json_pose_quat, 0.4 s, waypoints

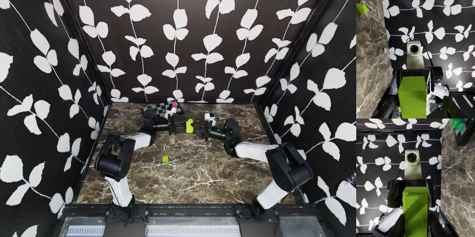R 346 -6 236, 33 94 -1, -2 0 -100, 31. L 362 31 243, 10 -99 1, -1 0 100, 62. Camera -136 81 884, 64 -1 -77, 0 -100 2
{"right": {"position": [0.346, -0.006, 0.236], "rotation": [0.695, -0.700, 0.126, -0.109], "gripper": 0.031}, "left": {"position": [0.362, 0.031, 0.243], "rotation": [0.708, 0.704, 0.033, 0.039], "gripper": 0.062}}

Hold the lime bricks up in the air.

{"right": {"gripper": 0.017}, "left": {"position": [0.368, 0.027, 0.237], "rotation": [0.708, 0.704, 0.044, 0.039], "gripper": 0.058}}
